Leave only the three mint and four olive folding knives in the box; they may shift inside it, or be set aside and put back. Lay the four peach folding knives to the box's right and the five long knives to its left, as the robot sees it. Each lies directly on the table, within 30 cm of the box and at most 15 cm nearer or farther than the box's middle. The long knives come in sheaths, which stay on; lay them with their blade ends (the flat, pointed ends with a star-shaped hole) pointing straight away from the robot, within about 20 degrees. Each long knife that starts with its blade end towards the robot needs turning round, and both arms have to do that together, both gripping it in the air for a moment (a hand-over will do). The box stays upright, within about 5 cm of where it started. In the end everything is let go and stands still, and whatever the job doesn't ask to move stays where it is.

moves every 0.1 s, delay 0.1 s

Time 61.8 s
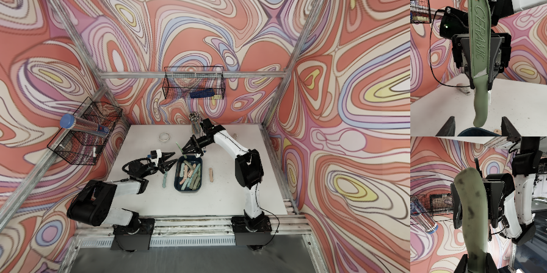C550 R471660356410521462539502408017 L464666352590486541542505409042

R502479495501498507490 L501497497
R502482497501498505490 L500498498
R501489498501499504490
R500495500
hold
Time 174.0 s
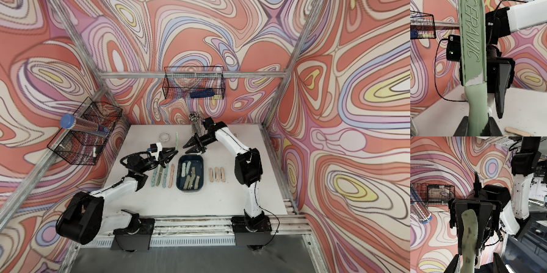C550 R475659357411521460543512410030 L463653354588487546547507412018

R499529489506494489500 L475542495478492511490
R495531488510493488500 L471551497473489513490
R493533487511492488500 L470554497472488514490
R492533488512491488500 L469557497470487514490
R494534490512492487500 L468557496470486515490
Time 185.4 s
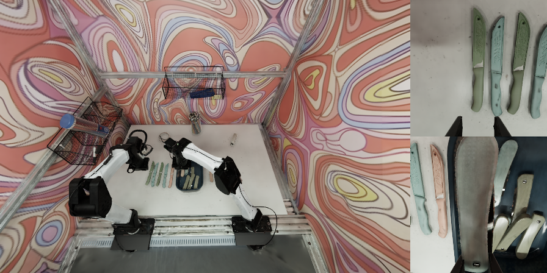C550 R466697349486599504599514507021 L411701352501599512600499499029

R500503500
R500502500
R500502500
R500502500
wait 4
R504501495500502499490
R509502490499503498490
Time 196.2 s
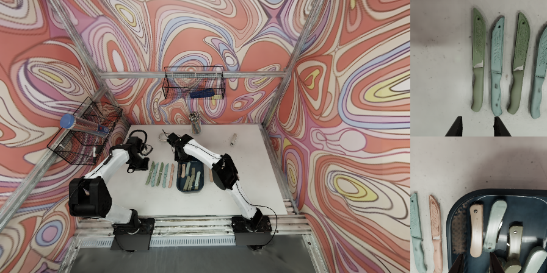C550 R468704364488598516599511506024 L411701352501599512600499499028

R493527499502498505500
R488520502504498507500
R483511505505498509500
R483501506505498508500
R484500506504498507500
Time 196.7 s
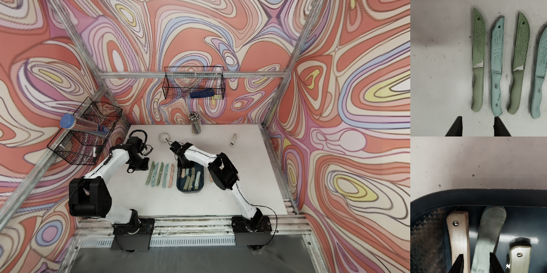C550 R469718363489598515599510506024 L411701352501599512600499499028

R486501505503498506500
R489506503501499504500
R491509502500499503500
R492508501
R494511500
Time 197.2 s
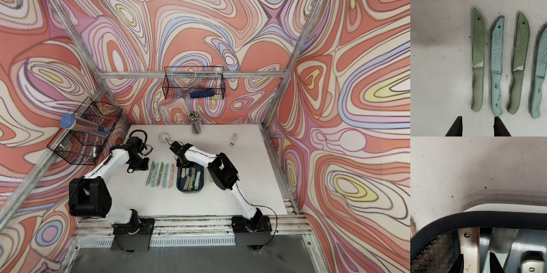C550 R467718365485597519599514507024 L411701352501599512600499499028

R495513500
R496513500
R496515500
R496515500
R496513499
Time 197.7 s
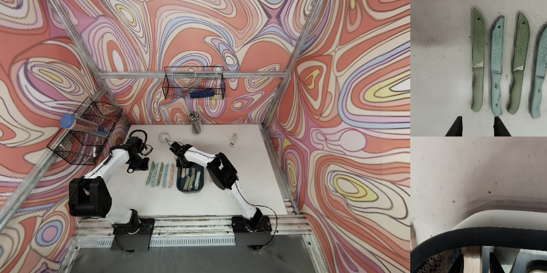C550 R466720366484597519599515507024 L411701352501599512600499499028

R497511499
R497509498
R498508498
R498508498
R498508498
R498507498
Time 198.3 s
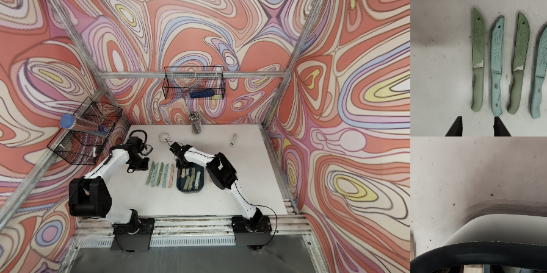C550 R465722366484597519599515507024 L411701352501599512600499499028

R499506498
R500503499
R501502499
R501502499
R501502499
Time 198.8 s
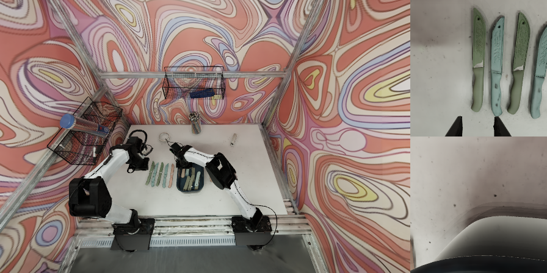C550 R465723366483597518598516508024 L411701352501599512600499499028

R501502499
R501502499
R501502499
R501502499
R501502499
R501502499
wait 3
R500501499500500500476
R500501499500500500476
R501501499500500499480
R502501500500500499480
R502501500500500499480
R501493500
R501485499
R502467498
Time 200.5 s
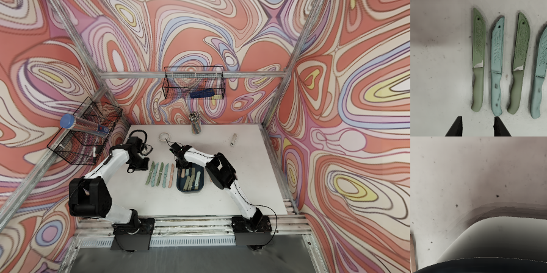C550 R464723366483597518598516508020 L411701352501599512600499499028

R502449497
R499433498
R496423500504500504490
R498429499504500504490
R500437497504500504490
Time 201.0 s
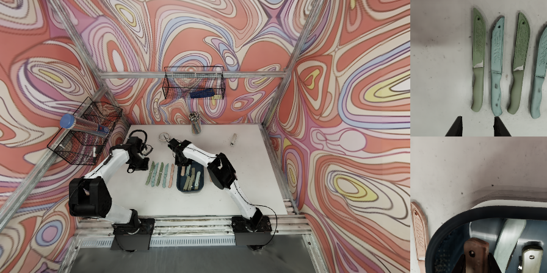C550 R465711365486598514599513508020 L411701352501599512600499499028

R500449497504500504490
R499457498505500504490
R496460500505500505490
R494460502506500506490
R492460504507500507490
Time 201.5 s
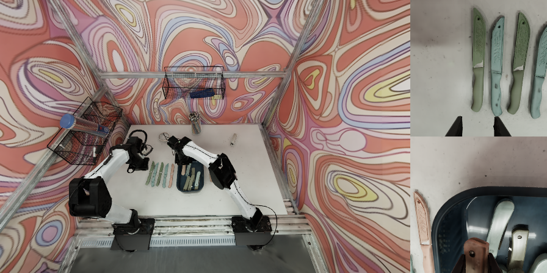C550 R467707364489599512599510507020 L411701352501599512600499499028

R493463504507500507490
R494466503507500507490
R495470503506500506490
R497480503504500504490
R499494503
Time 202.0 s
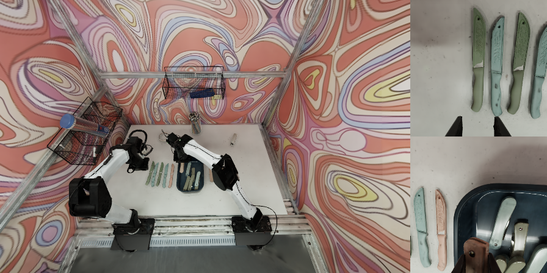C550 R465697364483597517598516509020 L411701352501599512600499499028

R501505502
R502508501
R501508501
R501508500
R501508500
R501508500
R501507500
R501507500
R501507500
R501506500
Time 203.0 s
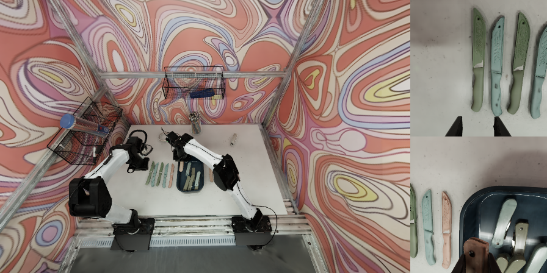C550 R465697364483597518598516509020 L411701352501599512600499499028

R501504500
hold
hold
hold
hold
hold
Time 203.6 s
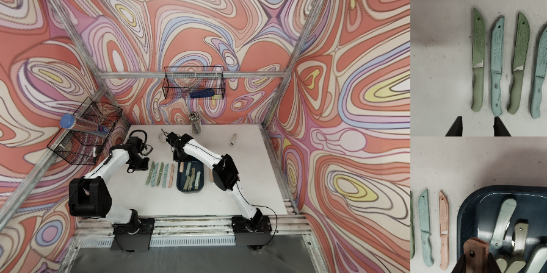C550 R465698364484597517598515509020 L411701352501599512600499499028

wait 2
R506498501
R513498501500501500490
R527494500501501499490
R537483501
R542471504505501503490
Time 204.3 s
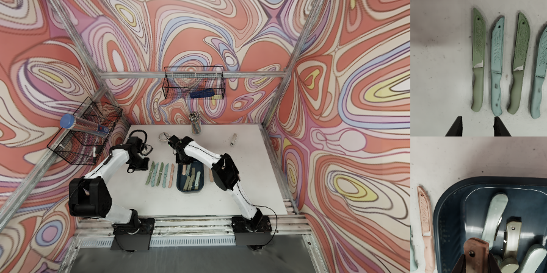C550 R473705361490599512599509507020 L411701352501599512600499499028

R542464507507501505490
R535467506507500505490
R535476503505499503490
R537483501504499502490
R539487500504499501490
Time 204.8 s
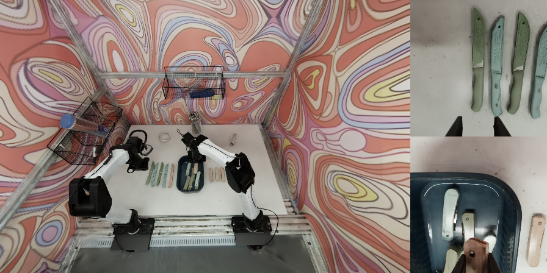C550 R490700362490599514599509505020 L411701352501599512600499499028

R540490501504499501490
R539491502505498502490
R536494502505498502490
R536497502505498502490
R535498503506498502490
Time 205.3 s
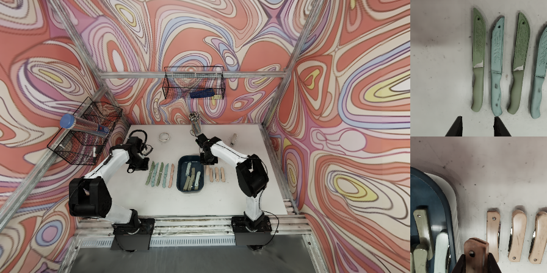C550 R508704361493599513600506503020 L411701352501599512600499499028

R535500503506498502490
R536500503506498502490
R536501504506498502490
R535501504505498502490
R534503504505498502490
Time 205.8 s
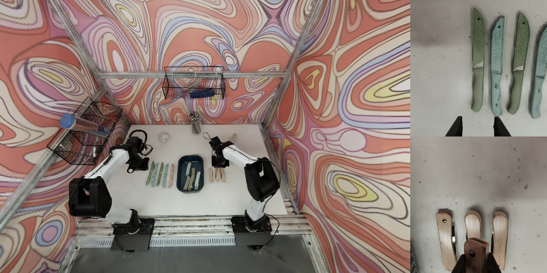C550 R526710359496599514600504501020 L411701352501599512600499499028

R533504504505497502490
R531504504505497502490
R519498505506497502490
R509500506506497501490
R503503506506497500490
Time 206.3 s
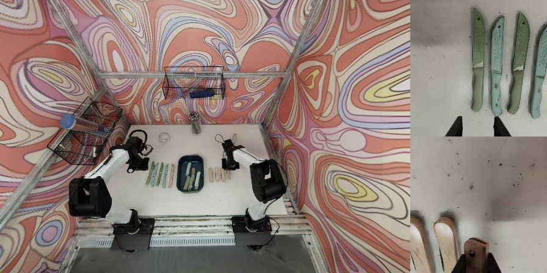C550 R539716359498599514600502500020 L411701352501599512600499499028

R503506505505499499490
R504506505504500499490
R502505506504500499490
R500506505503499500490
R499507503
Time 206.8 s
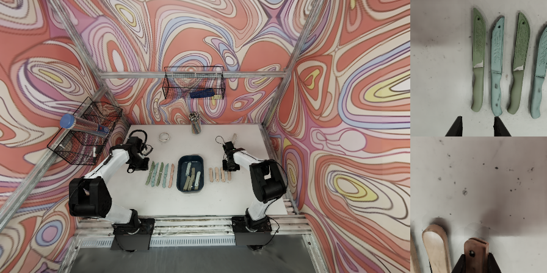C550 R540719359499598517600500501020 L411701352501599512600499499028

R499505503
R498505503
R498505503
R498506502
R499504502
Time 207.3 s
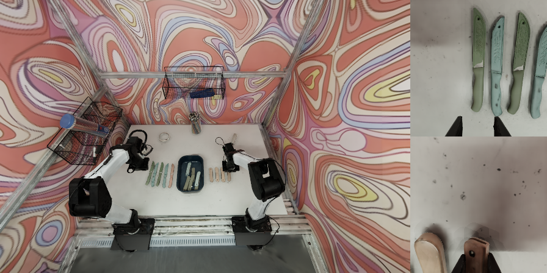C550 R540723359499598518600500501020 L411701352501599512600499499028

R499501502
R499499502
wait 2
R499499501
R499499501501499500514
R499499501501499500511
